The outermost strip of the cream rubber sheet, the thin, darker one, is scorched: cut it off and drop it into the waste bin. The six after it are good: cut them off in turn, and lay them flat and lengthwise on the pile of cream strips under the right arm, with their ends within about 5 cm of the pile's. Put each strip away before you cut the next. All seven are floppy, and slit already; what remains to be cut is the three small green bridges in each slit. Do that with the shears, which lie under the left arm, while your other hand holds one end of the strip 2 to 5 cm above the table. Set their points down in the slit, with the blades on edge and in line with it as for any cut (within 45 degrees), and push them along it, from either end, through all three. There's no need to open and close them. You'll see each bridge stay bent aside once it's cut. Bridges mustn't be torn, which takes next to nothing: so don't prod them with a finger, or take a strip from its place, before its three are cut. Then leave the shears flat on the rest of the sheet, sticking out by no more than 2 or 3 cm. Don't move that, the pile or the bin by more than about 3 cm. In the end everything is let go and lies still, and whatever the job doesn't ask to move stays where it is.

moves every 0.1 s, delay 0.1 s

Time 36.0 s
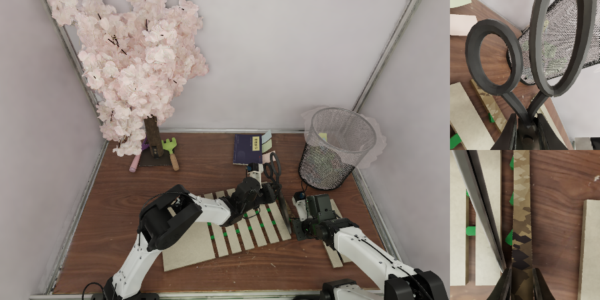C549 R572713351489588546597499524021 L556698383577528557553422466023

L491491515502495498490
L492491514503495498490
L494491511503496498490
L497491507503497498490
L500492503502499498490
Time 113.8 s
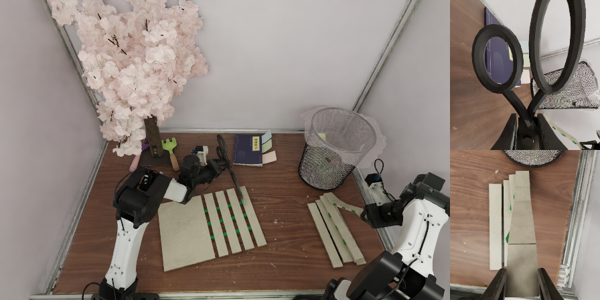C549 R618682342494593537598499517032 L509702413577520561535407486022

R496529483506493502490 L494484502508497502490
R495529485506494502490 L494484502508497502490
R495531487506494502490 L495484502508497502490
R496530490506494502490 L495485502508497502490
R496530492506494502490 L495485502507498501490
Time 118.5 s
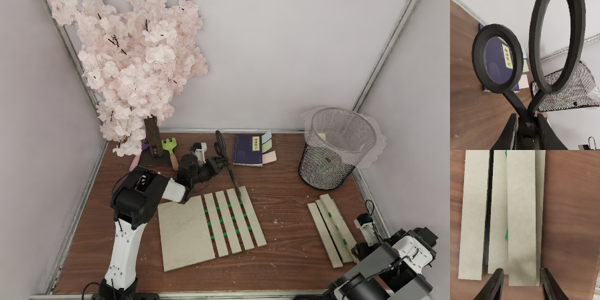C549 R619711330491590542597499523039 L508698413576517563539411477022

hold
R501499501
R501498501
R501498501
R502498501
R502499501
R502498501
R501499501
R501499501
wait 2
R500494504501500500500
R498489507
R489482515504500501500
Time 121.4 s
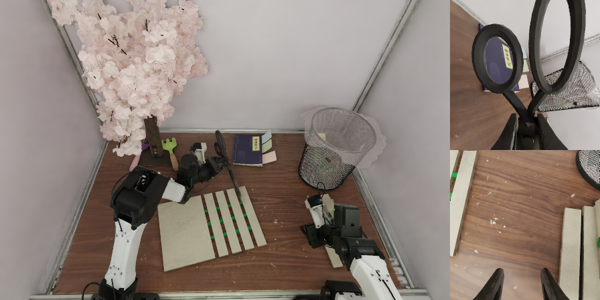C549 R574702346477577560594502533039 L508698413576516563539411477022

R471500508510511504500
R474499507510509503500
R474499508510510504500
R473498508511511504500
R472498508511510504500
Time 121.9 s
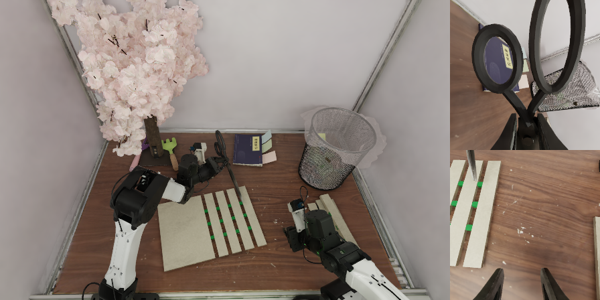C549 R559703344476572565594502533039 L508698413576516563539411477022

R470500506511510505500
R470498508512511506500
R468497508513511507500
R479494509512510507500
R484494510512510509500
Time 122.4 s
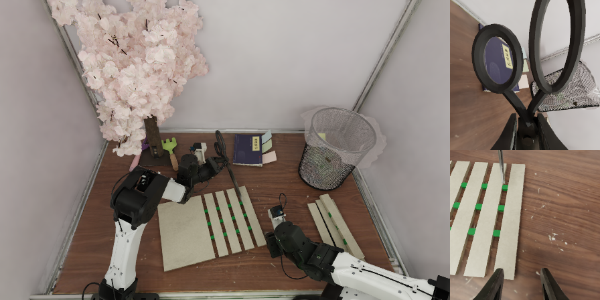C549 R544708342476569568594499533039 L508698413576516563539411477022

R485493509512509510500
R484500506510507509500
R485502503509506508500
R492497506508506507500
R495497506508505508500
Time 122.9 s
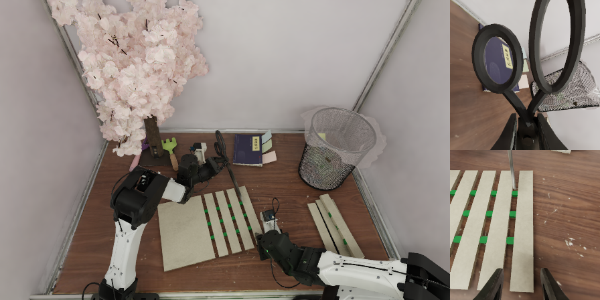C549 R539709342476564573596502530039 L508698413576516563539411477022

R498499505507505508500
R499503503506504507500
R499504502506503506500
R498502502506503507500
R498502502507503507500
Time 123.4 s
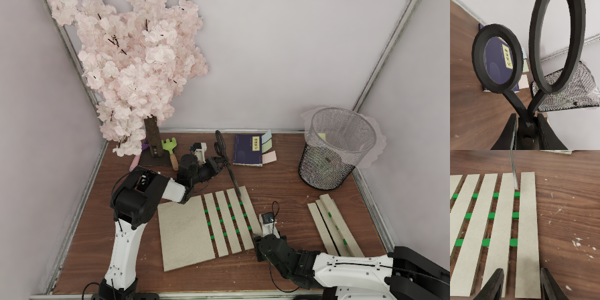C549 R538712342474560576596506528039 L508698413576516563539411477022

R498500503506503506500
R500497503506504506500
R500494504505504505500
R502494503505503504500
R503496503504503503500
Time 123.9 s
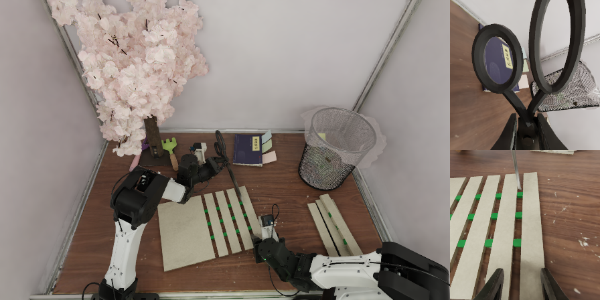C549 R536713342473557577596508528039 L508698413576516563539411477022

R504497502503503503500
R503497502503502502500
R502498501
R500498501
hold
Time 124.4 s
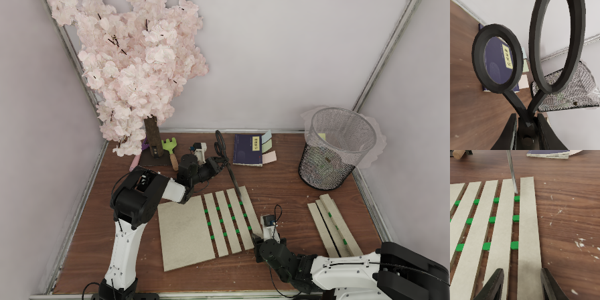C549 R537712343473554580596509526039 L508698413576516563539411477022

hold
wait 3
R501504499499500498500 L500500500501499501490
R502507498498500497500 L499500501502499502490
R504513497497500494500 L498500503504498504490
R506516497496500493500 L496500504505497506490
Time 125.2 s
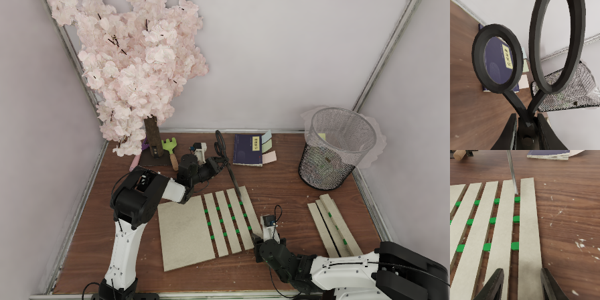C549 R537713342474555580596509526039 L508698413575516564539411476022

R506515497496500494500 L496500504505497506490
R505513497497500494500 L495500505505496506490
R505512497497500495500 L495500506505495506490
R506513497497500494500 L494500506505495505490
R505511497497500495500 L495500505504495505490
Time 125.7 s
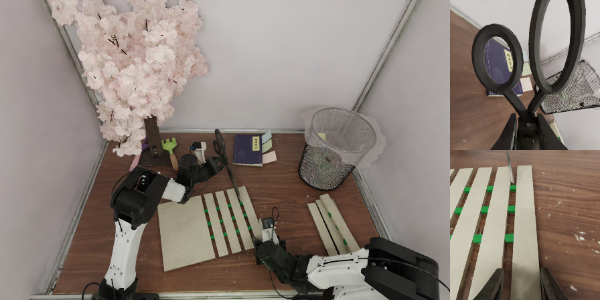C549 R539717342477559578597503526039 L506698415572517567545415473022

R505510498497500496500 L494500506504495505490
R504509498498500496500 L493500507504494505490
R504508498498500496500 L493500507504494505490
R504506498498500497500 L494500505503495504490
R502504499 L496500504502496503490
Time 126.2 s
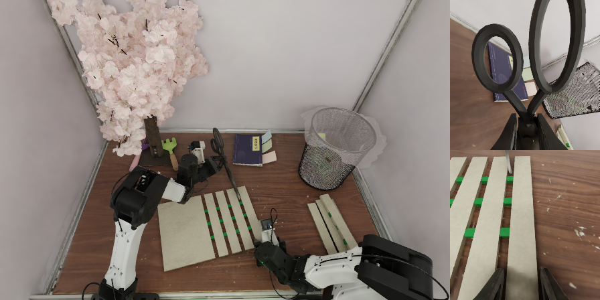C549 R539719341479561577597501526039 L505698417568517571550418472022

R502503499 L498500502501498502490
R502503499 L498500502
R502503499 L498500501
R502503499
R502502499
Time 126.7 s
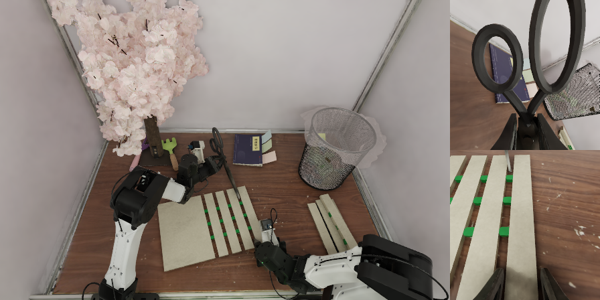C549 R540720341480561576597500526039 L504698417568517571551419472022

hold
hold
hold
hold
hold
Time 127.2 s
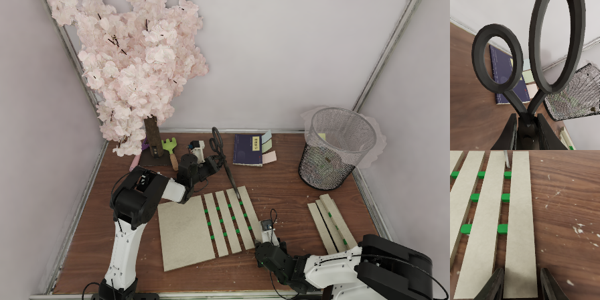C549 R540720341481562576597499526039 L504698417567517572552419471022

hold
hold
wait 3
R498499500500500501461
R498499500500500501461
R499500500500500500468
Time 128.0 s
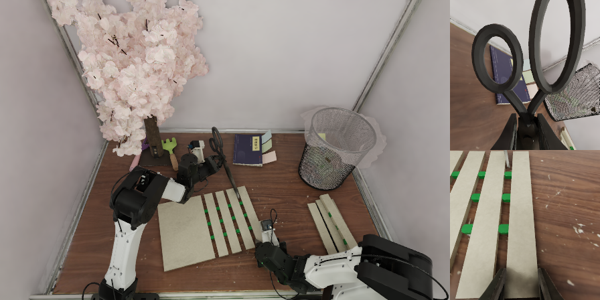C549 R540720341480562576597499526032 L504698417567517572552419471022

R499500501500500500468
R499499501500500500468
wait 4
R498498500497500500490
R498496501494500499490
R497491501486500497490
R496487501480499496490
R496484501476499495490 L501501499
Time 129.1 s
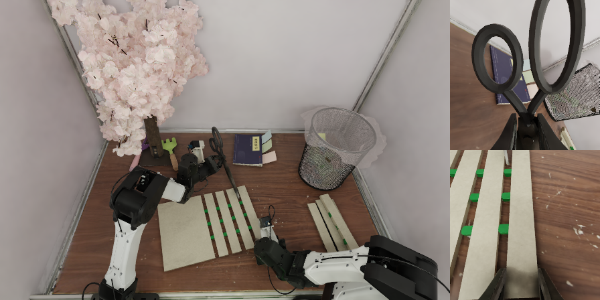C549 R539717343483569570597499524032 L504698417567517572552419471022

R499487497474498493490 L502501499
R502494491476496492490 L506501496500503500490
R503499489480496493490 L510501492501505501490
R504507487486495494490 L515500488501508501490
R505509489491496495490 L519500485501510501490
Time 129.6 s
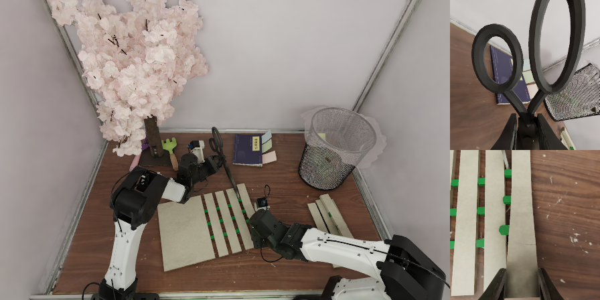C549 R538710345487584553597501523032 L504698417567517572552420471022

R504507492495496496490 L522500482501513500490
R501504496497497498490 L526500478501515500490
R500503498498497498490 L528500476501516500490
R500502499 L528500475501516500490
L529501474500516500490
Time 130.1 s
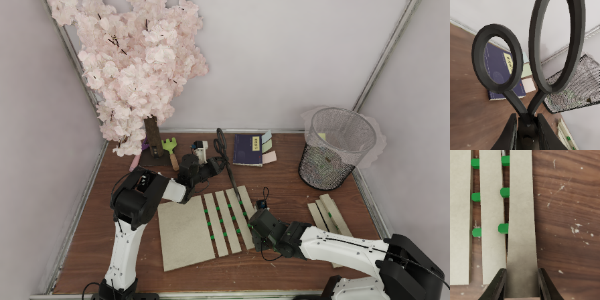C549 R539712342488587548597499525032 L508697414573517566550421465022

R498499501 L531501472500517499490
R497498502 L532502470499517499490
R497498502 L533502468499518499490
R497498502 L532502468499517499490
R498498502 L530502469499516499490
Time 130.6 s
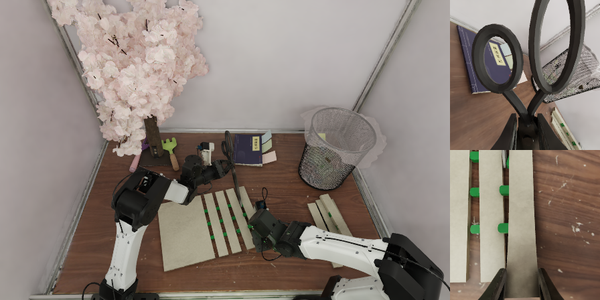C549 R539712342488587547596498527032 L515697408581516556545421458022

R499499502 L528502470499515499490
L526501471499515499490
L525501472499514499490
L525501471499514499490
L526501469499515498490
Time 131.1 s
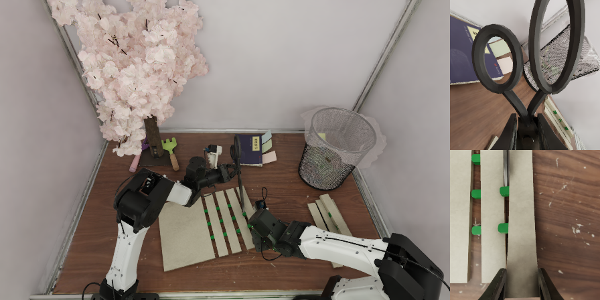C549 R539712343488587548596499527032 L520697403586516549541422453022

L529502464498517498490
L532502461496519497490
L534503458494520497490
R498499501 L535504456493520497490
R498499502 L535504456492519497490
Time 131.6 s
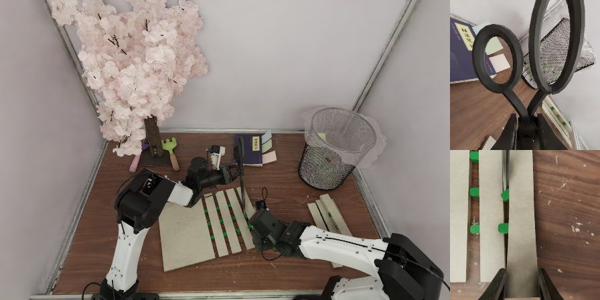C549 R539712342489587547596498527032 L524696399589515542537423448022

R498499501 L531504459491517496490
L525502465492515496490
L518501472493512496490
L515501475493511497490
L513501474492512496490
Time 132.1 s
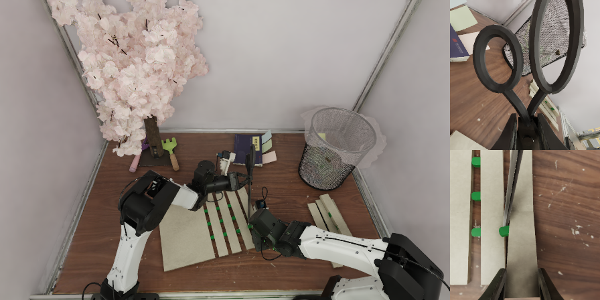C549 R538712343488587548596499526032 L531696391594515530530420447022

L511500474491513496490
L505500478490512496490
L500500484489511496490
R502501499 L497500488490509496490
R503501499 L495501492491507496490
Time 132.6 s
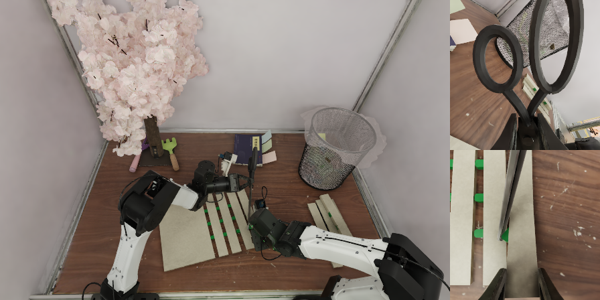C549 R538711343487586549596500527032 L532696387597514521523416450022

R504502498 L493501496492504497490
R504502498 L492501498492503497490
R503502498 L492501498493503497490
R503502498 L493501497493504497490
R503502498 L495501496494504498490
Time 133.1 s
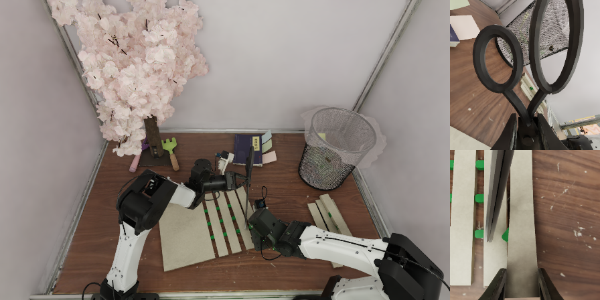C549 R538711343487586549596500527032 L529696388597513521521413455022

R503502498 L498501494495504498490
R503501499 L500501493496504498490
R503501499 L501502492496504498490
L501501492497504498490
L501501493497504498490
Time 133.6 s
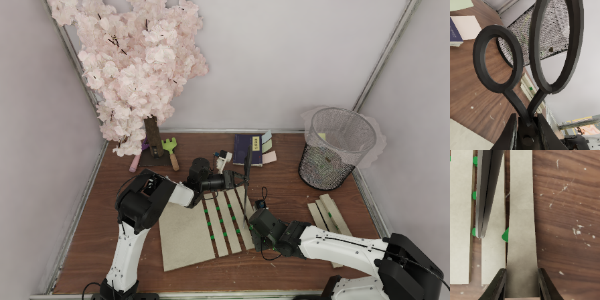C549 R538712343488587548596499527032 L528695389597513520521412457022

L501502494498504499490
L500503495498502499490
L500504497
L499504499
L499505499
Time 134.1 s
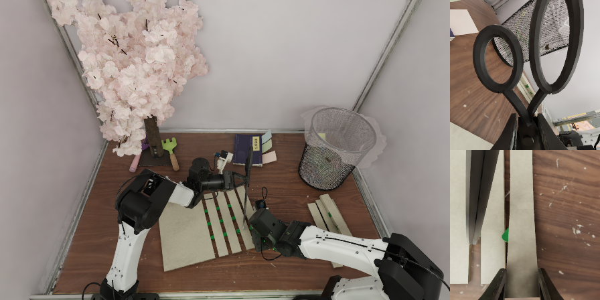C549 R538712343488587548596499527032 L528694387598511517517411458022

L499506500
L499506500
L500505501
L500504501
L500504501
L500504501
L500504501
L498504504500498501490
L497504507500496501490
L495505512501493502490
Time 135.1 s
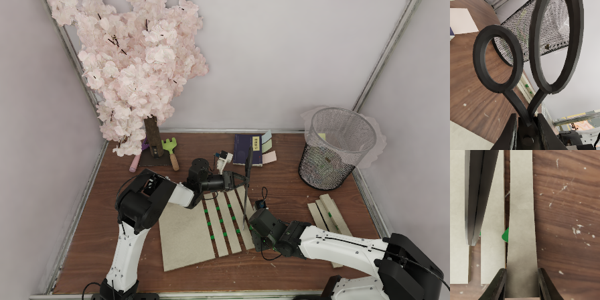C549 R538712343488587548596499527032 L528695387598511517518411458022

L493505516502491502490
L493505517502491503490
L493505516502491503490
L495505512502494502490
L498505511502493503490
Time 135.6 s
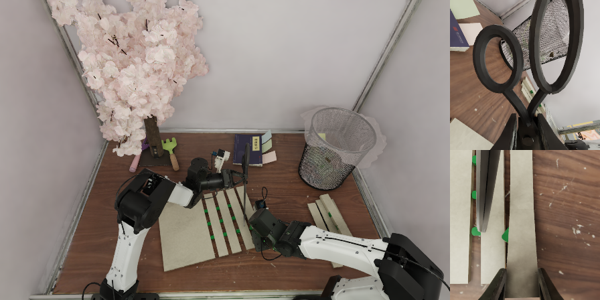C549 R538712343488587548596499527032 L526695391596512525522412458022

L500505511503492503490
L502506512504490504490
L502506511504491504490
L503505507503494503490
L504504503502497502490
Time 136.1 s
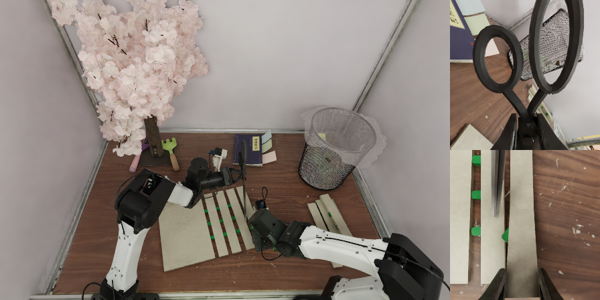C549 R538712343488587548596499527032 L525696396592514536529414457022

L505504500
L505504499
L505504498
L505504498
L504504498
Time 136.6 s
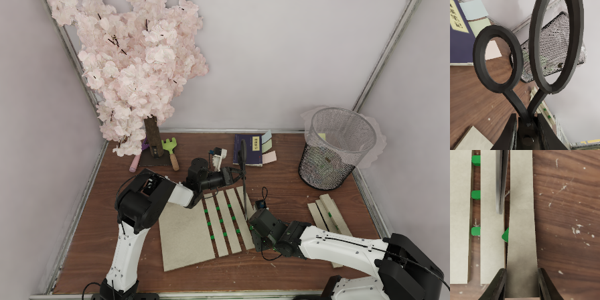C549 R539712343488587548596499527032 L525696396592514537530415457022

L503503499
L501502501
hold
hold
L500498501
